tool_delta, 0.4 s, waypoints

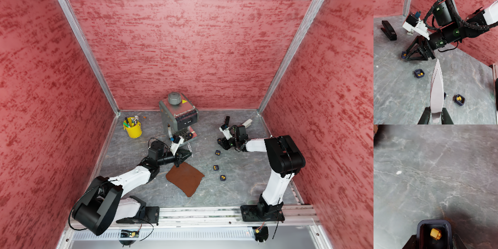R 238 837 560, -44 72 54, 79 2 61, 30. L 18 693 389, 90 24 37, 43 -35 -83, 8. Camera 870, 1 77 64, 100 -1 0

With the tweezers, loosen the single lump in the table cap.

R486504510499500498489 L499502499499500500492
